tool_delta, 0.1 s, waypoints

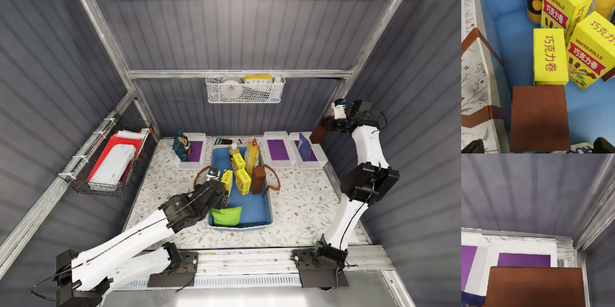R 518 528 641, -4 59 80, 100 -3 7, 42. L -67 588 278, 18 70 69, 97 -1 -24, 77. Camera 797, -1 77 63, 100 1 0

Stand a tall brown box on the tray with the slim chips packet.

R462499541502490502492 L493502528499499502499
